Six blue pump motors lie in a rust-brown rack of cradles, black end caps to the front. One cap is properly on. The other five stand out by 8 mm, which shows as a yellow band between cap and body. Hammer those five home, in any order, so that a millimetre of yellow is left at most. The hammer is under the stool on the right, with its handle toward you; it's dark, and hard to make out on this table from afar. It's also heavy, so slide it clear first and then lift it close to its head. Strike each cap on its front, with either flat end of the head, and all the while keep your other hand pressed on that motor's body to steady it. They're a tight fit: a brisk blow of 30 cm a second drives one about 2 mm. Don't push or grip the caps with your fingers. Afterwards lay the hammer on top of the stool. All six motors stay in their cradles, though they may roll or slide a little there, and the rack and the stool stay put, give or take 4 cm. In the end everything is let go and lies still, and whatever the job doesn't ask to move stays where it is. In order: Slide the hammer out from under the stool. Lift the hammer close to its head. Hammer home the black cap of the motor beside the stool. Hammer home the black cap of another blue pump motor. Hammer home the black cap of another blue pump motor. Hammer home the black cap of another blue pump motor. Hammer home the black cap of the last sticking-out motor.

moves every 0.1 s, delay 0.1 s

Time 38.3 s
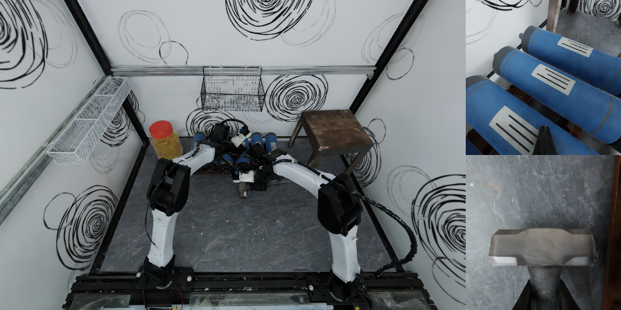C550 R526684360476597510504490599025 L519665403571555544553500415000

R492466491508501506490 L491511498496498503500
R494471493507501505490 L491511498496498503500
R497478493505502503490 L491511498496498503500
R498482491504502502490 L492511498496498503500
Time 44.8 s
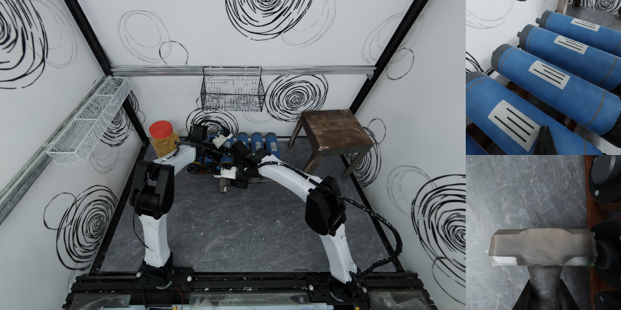C550 R504677362464592516507486599025 L499665400571555544552500415000

R499496474503500502490 L492513498496497504500
R500492462503501502490 L492513498496497504500
R496479483504500504490 L492513498496497504500
R490467513506499507490 L492513498496497504500
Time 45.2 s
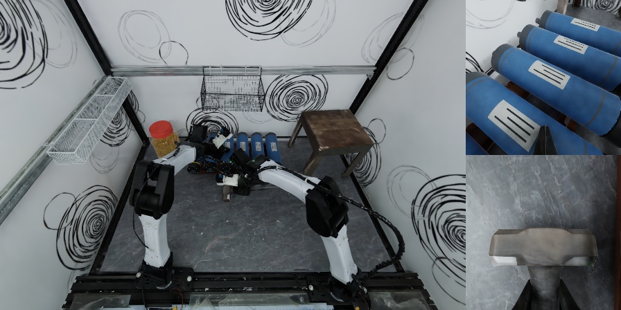C550 R507685355470595512507490599025 L499665400571555544552500415000

R489464543509500509490 L492513498496497504500
R493468558508501509490 L492513498496497504500
R497485530505501506490 L492512498496497504500
R501503490 L492513498496497504500
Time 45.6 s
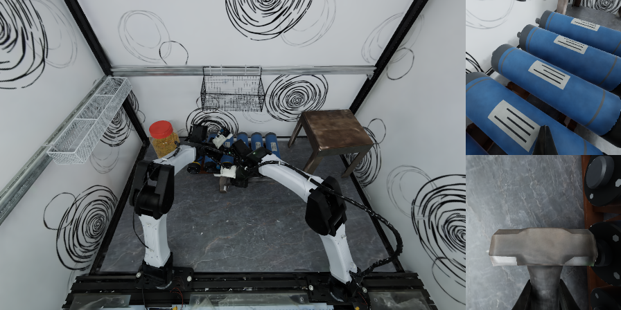C550 R503676363463591516507486599025 L499665401571555544552500415000

R500504474503500500490 L492513498495497504500
R500496462503501501490 L492513498495497504500
R495479484505499503490 L492512497495497504500
R489464514507499508490 L491512497495497503500
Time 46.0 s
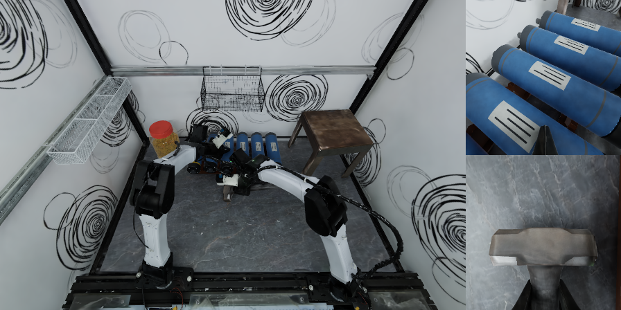C550 R508686355470595511507491599025 L499665401571555544552500415000

R488460544510500510490 L491512496495497503500
R492465559509501509490 L491512496495497503500
R497485530506500506490 L491513496495497503500
R501505490 L491513496495497503500
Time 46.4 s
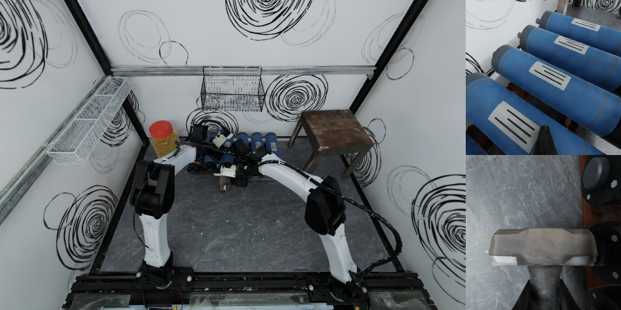C550 R503675363463591516507485599025 L499665401571555544552501415000

R501506473 L491513496495497504500
R501494461 L491512496495497504500
R494474484505500504490 L491512496495497503500
R487460516508499509490 L491512496495497503500
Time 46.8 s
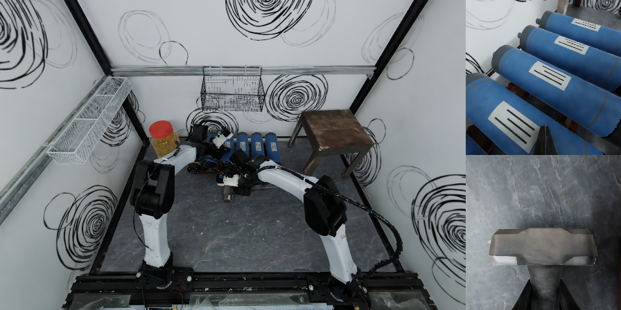C550 R508687355471595510506491599025 L499665401571555544552501415000

R486458546510500511490 L491512496495497503500
R492465559509501509490 L491513496495497503500
R498485544505501505490 L491513496495497503500
R503506505 L491513496495497503500
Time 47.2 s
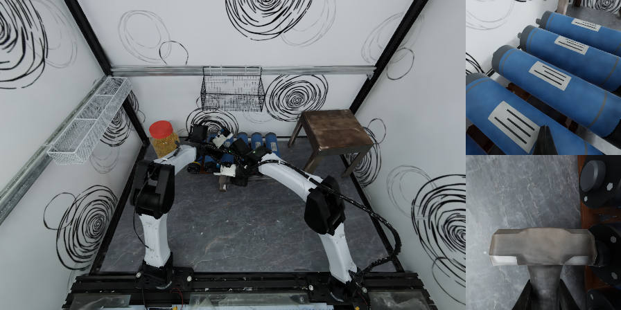C550 R503675364462591516507485599025 L499665401571555544552501415000

R503507494503501500490 L492512495495497503500
R502502487504501501490 L493512495495497503500
R501491482504501502490 L493512495495497503500
R496473483506500505490 L492513495495497503500
